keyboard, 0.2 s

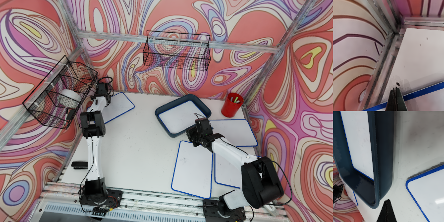R 150 783 453, -33 76 55, 40 65 -65, 0. L -468 858 795, -48 67 57, 88 38 29, 0. Camera 881, 2 78 63, 100 -3 0

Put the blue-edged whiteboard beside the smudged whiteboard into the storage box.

R> a2 f6 s1 L> f1
